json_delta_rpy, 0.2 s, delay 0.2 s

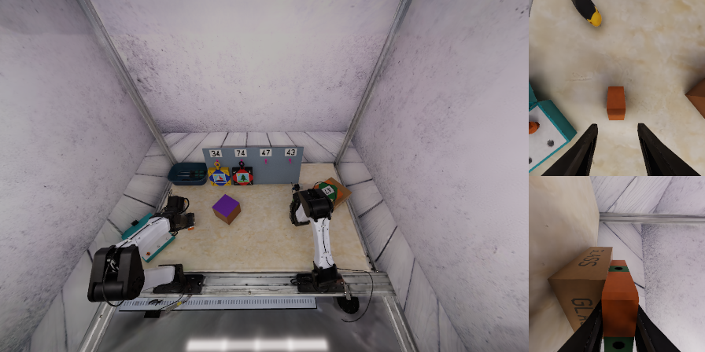R 443 -374 81, 58 -81 0, 1 1 100, 30. L 266 332 64, 39 11 -91, 27 -96 1, 50. Camera -142 -67 893, 66 0 -75, 0 -100 0

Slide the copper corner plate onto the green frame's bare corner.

{"right": {"grip": 0.00}, "left": {"position": {"x": 9.6, "y": 2.6, "z": -16.4}, "rotation": {"roll": 0.1, "pitch": 0.3, "yaw": 0.0}, "grip": 0.57}}
